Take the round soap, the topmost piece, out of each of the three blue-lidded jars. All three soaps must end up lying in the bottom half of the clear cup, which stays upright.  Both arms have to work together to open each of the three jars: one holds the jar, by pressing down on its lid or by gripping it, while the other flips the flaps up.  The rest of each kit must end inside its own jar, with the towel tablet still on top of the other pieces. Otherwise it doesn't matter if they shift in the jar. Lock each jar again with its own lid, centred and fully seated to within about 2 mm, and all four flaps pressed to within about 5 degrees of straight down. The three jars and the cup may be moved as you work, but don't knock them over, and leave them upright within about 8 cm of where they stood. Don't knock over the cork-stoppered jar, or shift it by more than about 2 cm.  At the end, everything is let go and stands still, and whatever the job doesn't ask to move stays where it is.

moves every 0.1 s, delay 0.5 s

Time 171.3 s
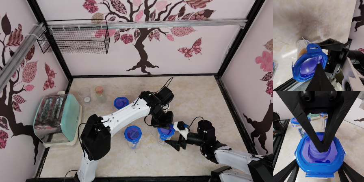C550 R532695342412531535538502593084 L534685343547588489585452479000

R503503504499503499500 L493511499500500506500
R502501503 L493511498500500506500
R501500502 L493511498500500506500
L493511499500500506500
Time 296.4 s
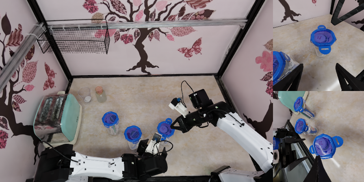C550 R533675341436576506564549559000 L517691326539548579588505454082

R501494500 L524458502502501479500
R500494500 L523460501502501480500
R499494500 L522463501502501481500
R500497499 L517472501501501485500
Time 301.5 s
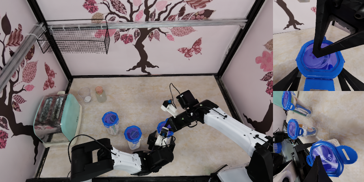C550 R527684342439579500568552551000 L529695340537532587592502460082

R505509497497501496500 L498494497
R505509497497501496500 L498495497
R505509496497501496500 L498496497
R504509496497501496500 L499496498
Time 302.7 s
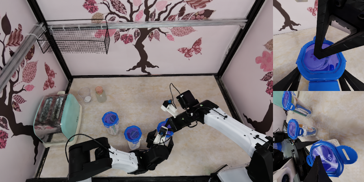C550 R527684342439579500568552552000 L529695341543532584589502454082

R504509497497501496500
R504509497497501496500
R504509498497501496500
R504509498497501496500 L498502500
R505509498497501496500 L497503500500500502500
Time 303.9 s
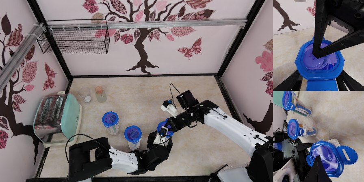C550 R527684342438579500568553552000 L529695341544532584588501453071

R504509498497501496500 L502491503
R504509498497501496500 L502491503
R505509497497501496500 L502491503
R505509498497501496500 L502492503
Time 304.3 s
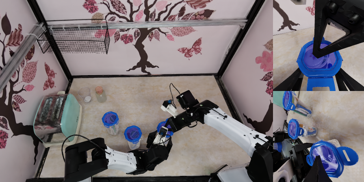C550 R527684342438579500567553552000 L528694340545533583588502452071

R505509498497501496500 L501494502
R504509497497501496500 L501496501
R504509497497501496500 L500497501
R504509498497501496500 L500497501
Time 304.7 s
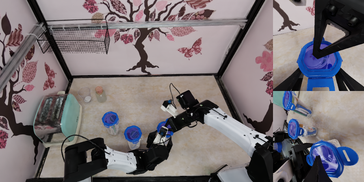C550 R527684342438579500567553552000 L528693340544533583588503452071

R505509498497501496500 L500497501
R505509498497501496500 L500497501
R505509498497501496500 L500497501
R504509498497501496500 L500497501
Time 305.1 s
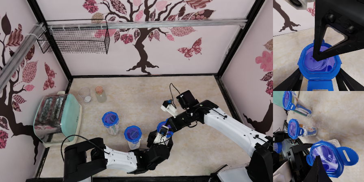C550 R527684342438579500567553552000 L529693340544533584588503453071

R504509497497501496500 L500497501
R504509497497501496500 L500497501
R505509498497501496500 L500497501
R505509498497501496500 L500498501
R505509498497501496500 L501499501
R504509498497501496500 L501501501
R504509498497501496500
R504509497497501496500
R505509498497501496500 L501501501500500499520
R505509498497501496500 L500501501500500499520
R505509498498501496500 L502502499500501500513
R504509497498501496500 L505503496499503500500
R504509498498501496500 L504504496499503500500
R505509498498501496500 L504503496499503500500
R505509498498501495500 L504503497499503500500
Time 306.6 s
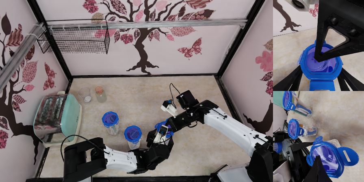C550 R527684342438579500567553552000 L528692341542532585589503455084

R505509498497501495500 L503503497
R505509498497501496500 L503503498
R505509499498501496500 L502503498
R505509498498501496500 L502503499
R505509498498501495500 L501504499
R505509498497501495500 L501503499
R505508499498501496500 L500504499
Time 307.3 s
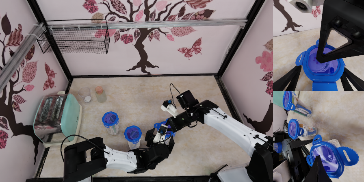C550 R527684342438578500567553552000 L528692342542531585590502455091

R505509499498501496500 L498504500
R505509499498501496500 L497504501
R505509498497501495500 L496504501
R505509498497501495500 L496504501
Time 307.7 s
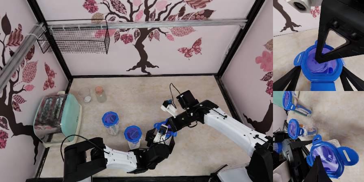C550 R527684342438578500567553552000 L529691341543531584589501454091

R505509498498501496500 L496504501
R507499494495502494500 L496504501500499503500
R508490490492502493500 L496503501500499503500
R506479492494501493500 L496503501
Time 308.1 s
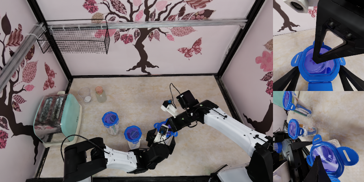C550 R527684342438578500567553552000 L530691341545531583588499453091

R502469496498499496500 L496502500
R501467507502500498500 L496502500
R501467517504501500500 L497501500
R504474522504504500514 L497500501
R506478524503506499507 L497500501
R506480522503507498513 L498499501501499501494
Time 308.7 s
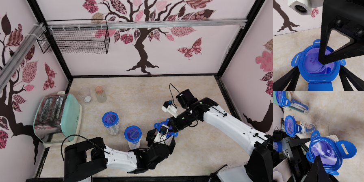C550 R530683340444583495572551547000 L529691341545531583588500453091

R503479521504508497506 L498499500501499501494
R501480518504509496518 L498499500500499501490
R500481517504510496512 L498500500500499500493
R499481516504510496518 L500497501500500498500
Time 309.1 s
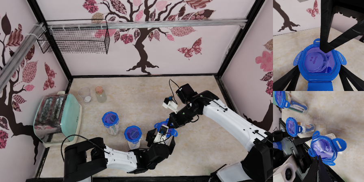C550 R531679343449586494575548545006 L529692341545532583588501453091

R498481515504511496512 L502493501501500496500
R496481513504510495518 L502500500501500497500
R495481512505510495512 L501506499500500498500
R495482511506509494518 L498510499500499499500
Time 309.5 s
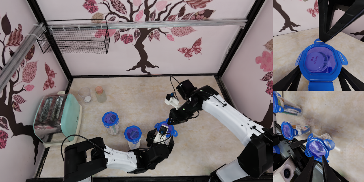C550 R534678347455589497581542540023 L529692341544532584588502453081

R495483510507509494512 L495514500500497501500
R493483507508507493518 L489512494499496501500
R493483505509506493512 L484509488499495501500
R492484503509505493518 L475519471497499509500
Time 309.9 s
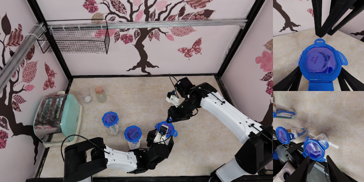C550 R536677349464593500588534533046 L529692341544532584589501454079

R492485502509505493513 L468526458495504518500
R491485501509504494516 L469518453491510524500
R490486501510504494509 L473509456487514527500
R489486501510504495505 L477499459483518529489
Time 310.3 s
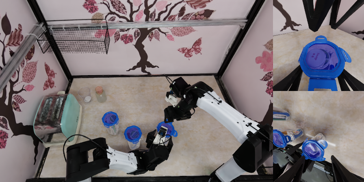C550 R535676349474597503592524530068 L527695340542532585589503455079

R488486501510504496500 L481494458479521531489
R486488501509504498500 L485489455475525531485
R484490502508504499500 L484488452472527532490
R485494501506503500500 L481487452470528531486
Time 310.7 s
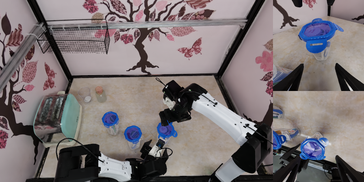C550 R534677347486599507594511531089 L520700327542543580584516448079

R487498500504503501500 L480485452468528529490
R490495502504503503500 L481481458469525525490
R492493504504503504500 L483478462470523522495
R492491505504503504500 L493481472475517516500
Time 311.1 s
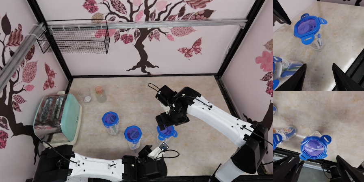C550 R533678344495599511595501532091 L517693316543565563567524430063

R491490506505503505500 L500483481480512511500
R491490506505502505500 L499492487486508507500
R491491505504502505500 L497497489490505505500
R492491505504502505500 L495501490493503504500
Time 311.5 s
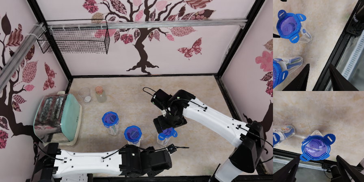C550 R531680342499599511595497532091 L517684306538586534543515411048

R493491505504501504500 L497501493494502502500
R495491504503501504500 L500499495496501501500
R496492503502500503500 L501499496496501500500
R498494501 L501499497497501500500
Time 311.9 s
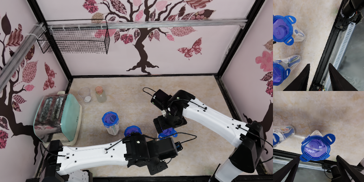C550 R531680342499599512595497531091 L518678303533593516533505406047

R500496500 L501499498
R501498499
R501498499
hold
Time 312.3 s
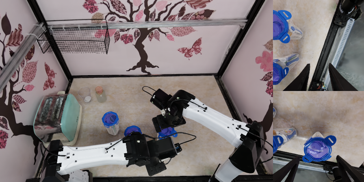C550 R529679343497599514595499530091 L516678301531594513531503405047

hold
hold
hold
R498506502501501501500
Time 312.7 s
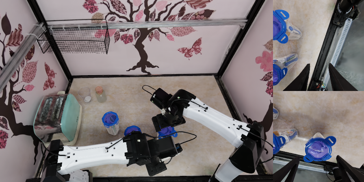C550 R529678344496599515595499530091 L517678300531595510530500405047

R495512504502501502500
R498519501501501501500
R503524497499501499500
R503518497
R502511498
R500505500
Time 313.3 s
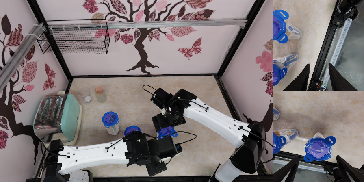C550 R529677344495599516595500530091 L517678300531595510530500405047

R501505499
R501505499
R501506499
R501505499
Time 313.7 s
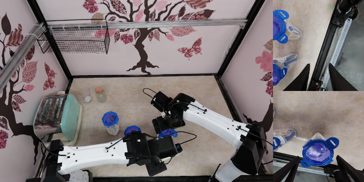C550 R529682343496599515596500530091 L517678300531595510530500405047

R501503499
R501502499
hold
hold
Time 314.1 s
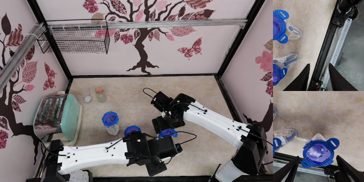C550 R529683344495599516596500529091 L517678300531595510530500405047

hold
hold
R499502501500501500500
R498504502501502500500
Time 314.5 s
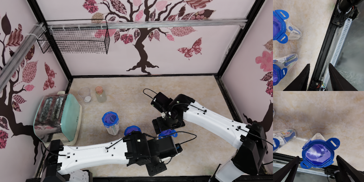C550 R529683343495599515596500529091 L517678300531595510530500405047

R498507502500503500500
R499509501
R500509500
R501510499500501499500
R501507500
R500503500
hold
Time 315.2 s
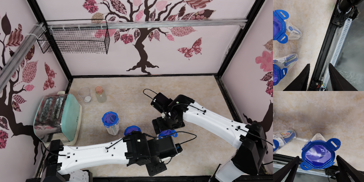C550 R529684343495599516596500527092 L517678300531595510530500405047

hold
hold
R500500501500500499487
R500500501500500499487
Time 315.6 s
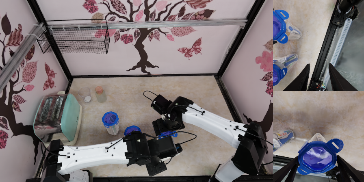C550 R530687343496599515597500526092 L517678300531595510530500405047

R500500501500500499492
R500500501500500499493
R500500501500500499493
R500500501500500499493
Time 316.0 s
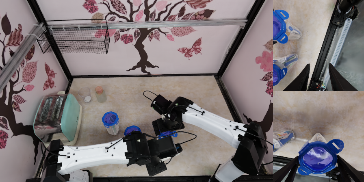C550 R529687343496599515597500526089 L517678300531595510530500405047

hold
hold
hold
hold
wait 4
